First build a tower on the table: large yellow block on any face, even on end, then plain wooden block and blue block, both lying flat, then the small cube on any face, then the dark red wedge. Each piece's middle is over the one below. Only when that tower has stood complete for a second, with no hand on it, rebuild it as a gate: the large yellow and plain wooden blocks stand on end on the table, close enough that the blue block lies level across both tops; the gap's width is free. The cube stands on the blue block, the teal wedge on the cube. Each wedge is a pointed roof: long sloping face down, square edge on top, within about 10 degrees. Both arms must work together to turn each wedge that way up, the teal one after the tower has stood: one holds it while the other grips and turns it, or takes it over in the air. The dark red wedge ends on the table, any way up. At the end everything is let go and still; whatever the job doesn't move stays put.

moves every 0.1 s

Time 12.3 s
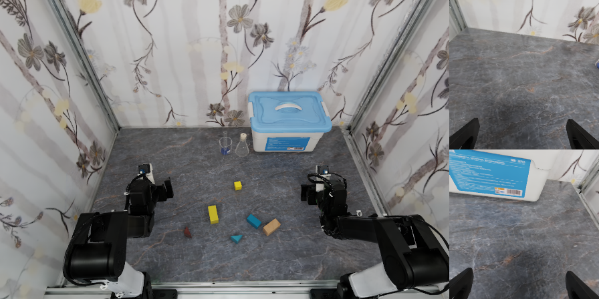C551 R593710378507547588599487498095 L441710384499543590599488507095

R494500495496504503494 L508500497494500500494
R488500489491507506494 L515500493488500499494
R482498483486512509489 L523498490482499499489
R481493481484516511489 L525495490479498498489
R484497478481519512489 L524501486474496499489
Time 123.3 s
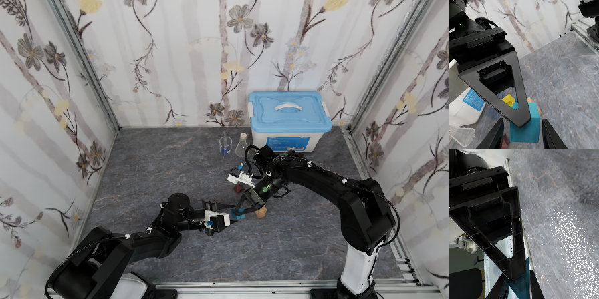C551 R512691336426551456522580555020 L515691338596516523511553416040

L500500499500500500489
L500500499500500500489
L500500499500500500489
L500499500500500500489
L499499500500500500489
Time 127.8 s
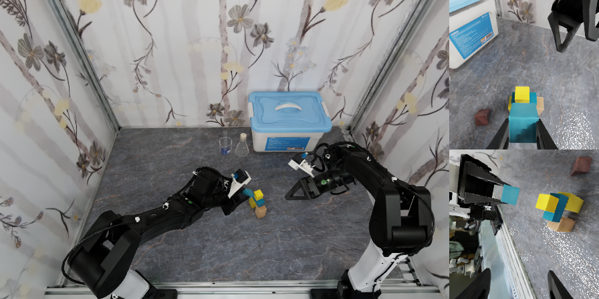C551 R554689349415551484540580545058 L524695356579548537543498410029

L502502503
L501500503
L501498502
L501498501
L501498501
L501498501
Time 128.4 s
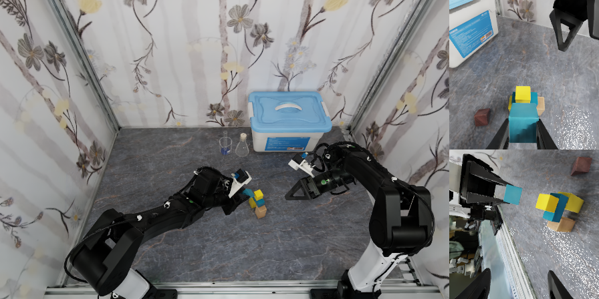C551 R554689349415551484540580545058 L525695357579549537543497410029

hold
hold
hold
hold
hold
L510501505
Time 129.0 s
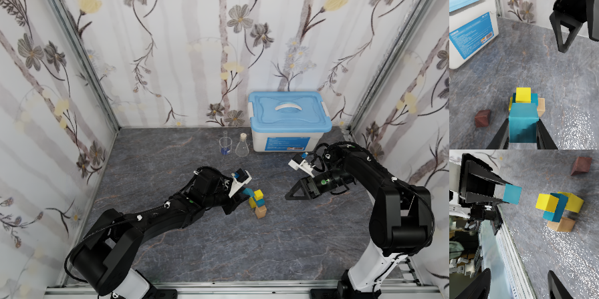C551 R554689349415551484540580544058 L525695357579548537543498410029

L520502509499500501500
L529503513
L530503514499500501500
L518509509
L507515505
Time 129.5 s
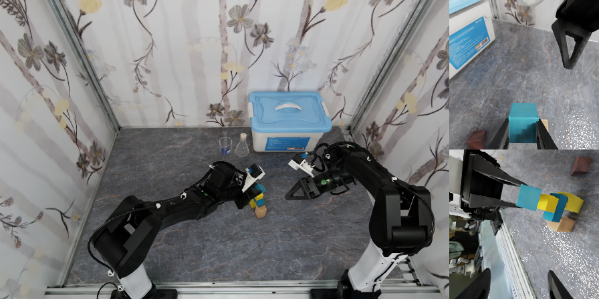C551 R554689349415551484540580544058 L536696362580549536541499409029

L499515500
L498513499
L497512497
L496512496497499502500
L496514495497499502500
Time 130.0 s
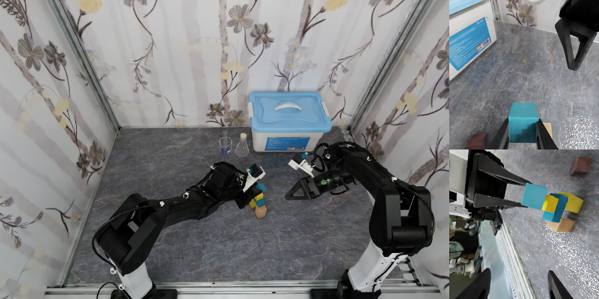C551 R554689349415551485540580545058 L536697363580547537542499409029

L496514495497499502500
L496515495497499502500
L495515495497499502500
L495515494496500502527
L495514494497500502527
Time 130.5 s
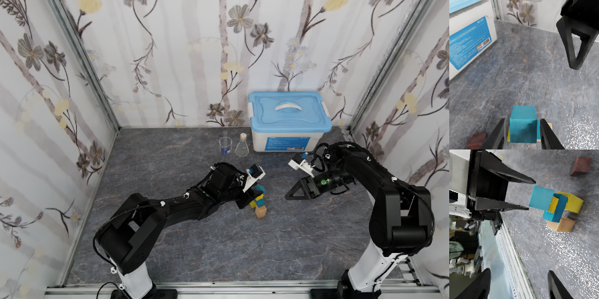C551 R554689349415551485540580545058 L536697363580547537542499409046

L496513494497500502518
L496513494497500502500
L495513494496500502500
L496512495497500502500
L492496494
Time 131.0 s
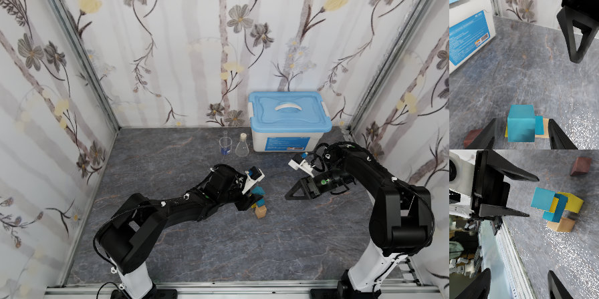C551 R554689349415551485540580545058 L535700362579549536543498410055

L489481493
L483467491499499500500
L479455490
L475462493501498499500
L474477495
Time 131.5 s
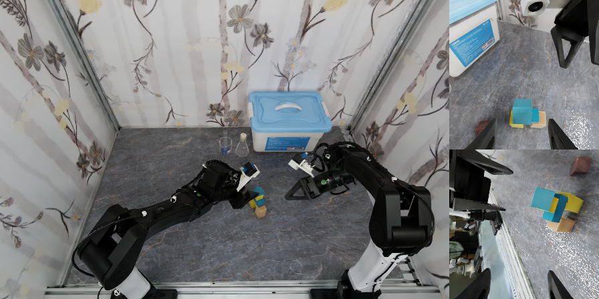C551 R554689349415551485540580545058 L530690360579548538544499410055

L477490495498498501500
L480497494498499501500
L484495494
L487491495500500500500
L488490496
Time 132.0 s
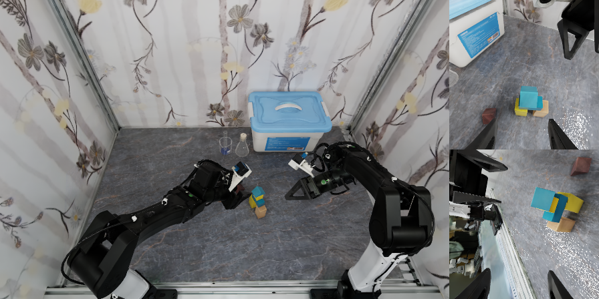C551 R554689349415551485540580545058 L524691360577551539547496412055

L489490497501500499500
L488492497
L489493497502500499500
L492492497
L495490497
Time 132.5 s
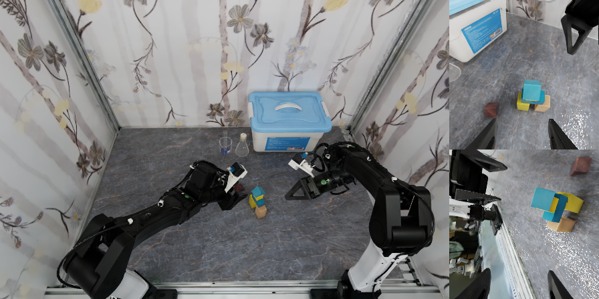C551 R554689349415551485540580545058 L521692359576552540549495413055

L497488498503501499500
L497487499503501499500
L497487499503501499500
L498489499503501499500
L499494499
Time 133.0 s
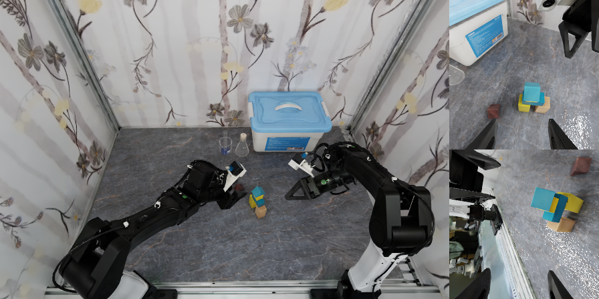C551 R554689349415551485540580545058 L520688359577550541548497413055

hold
hold
hold
hold
hold
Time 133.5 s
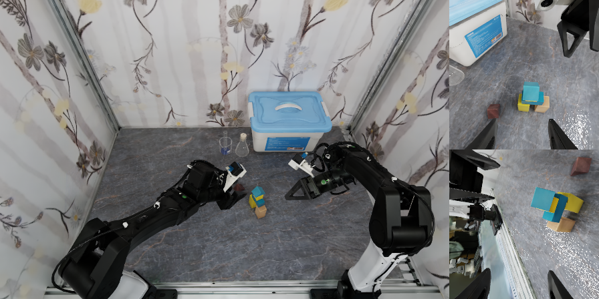C551 R554689349415551485540580545058 L520689359577550540548498412055

hold
hold
hold
hold
hold
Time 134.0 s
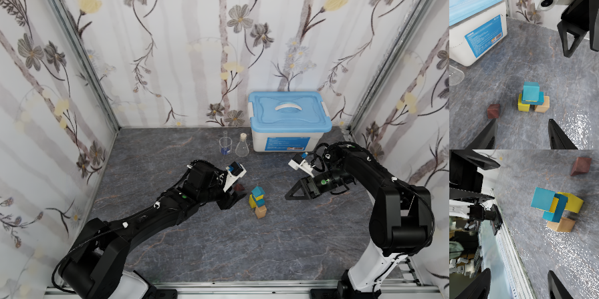C551 R554689349415551485540580545058 L520689359577550540548498412055

hold
hold
hold
hold
hold
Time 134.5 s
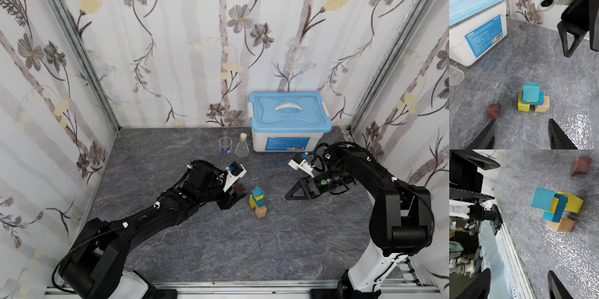C551 R554689349415551485540580545058 L520689359577550540548498412055

done
